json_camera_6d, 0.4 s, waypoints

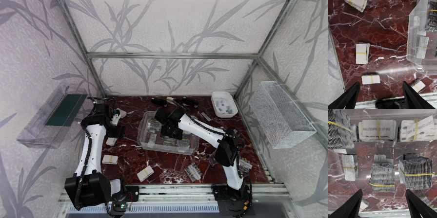R 42 165 839, -2 49 87, 99 15 -6, 76. L -266 140 781, 3 37 93, 99 11 -8, 79. Camera 883, 1 -63 -77
{"right": {"position": [0.042, 0.165, 0.839], "rotation": [0.154, -0.857, 0.491, 0.988, 0.146, -0.055], "gripper": 0.076}, "left": {"position": [-0.266, 0.140, 0.781], "rotation": [0.127, -0.924, 0.360, 0.991, 0.107, -0.076], "gripper": 0.079}}

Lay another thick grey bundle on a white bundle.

{"right": {"position": [0.040, 0.181, 0.849], "rotation": [0.149, -0.842, 0.519, 0.989, 0.126, -0.079], "gripper": 0.076}, "left": {"position": [-0.266, 0.140, 0.781], "rotation": [0.126, -0.925, 0.360, 0.992, 0.106, -0.074], "gripper": 0.080}}
